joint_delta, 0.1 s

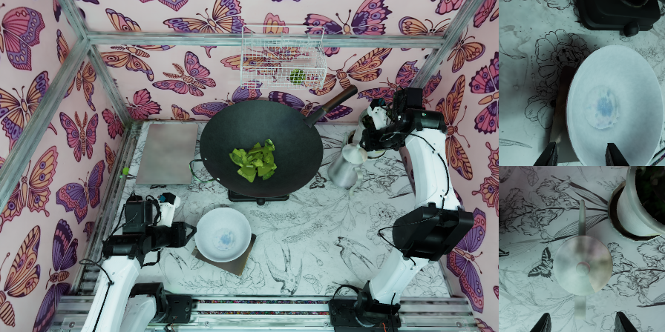R joints -6 110 117 -71 -6 -14, 452 -334 254, 45 7 -89, 16 -99 0, 47. L joints 3 46 32 -46 33 -2, 202 221 130, 44 -53 -73, -19 -85 50, 37. Camera -92 47 937, 55 0 -84, 2 -100 2

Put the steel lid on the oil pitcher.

R500500500500500500501 L500498515472506525501
